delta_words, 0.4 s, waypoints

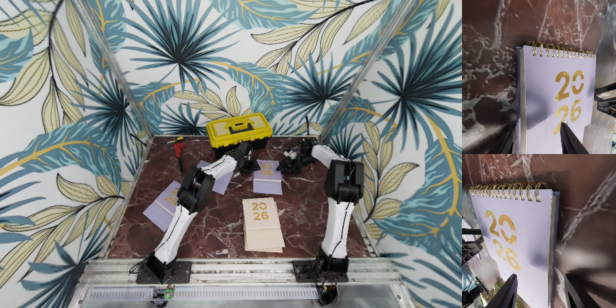R 291 769 490, -63 77 3, 77 63 -8, 50. L 148 769 500, 62 75 22, 77 -63 -4, 47. Camera 797, 1 78 62, 100 -1 0

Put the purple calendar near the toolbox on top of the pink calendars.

R left 11 down 16 near 5 tipnear 2 tipright 1 open 1 L right 2 down 27 near 12 tipnear 3 ccw 1 tipleft 3 open 1
